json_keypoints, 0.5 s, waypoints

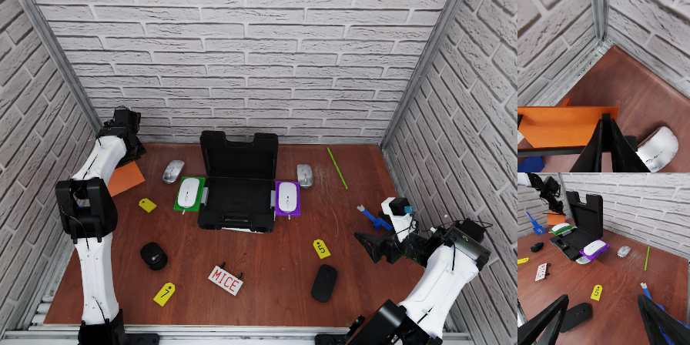R 236 -334 243, 72 56 -41, 61 -79 -1, 92. L 574 412 115, 43 40 -81, 66 -75 -1, 11. Camera -119 -43 881, 63 -1 -77, 0 -100 2
{"right": {"points": [149.6, -401.2, 292.0, 201.9, -289.7, 243.5, 270.0, -378.1, 242.2]}, "left": {"points": [521.6, 364.0, 211.9, 584.0, 399.9, 114.6, 563.4, 423.3, 115.0]}}

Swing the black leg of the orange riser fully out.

{"right": {"points": [149.6, -401.1, 292.1, 201.7, -289.5, 243.5, 270.2, -378.3, 242.3]}, "left": {"points": [519.5, 360.6, 228.3, 581.3, 402.8, 133.9, 568.0, 417.7, 134.0]}}
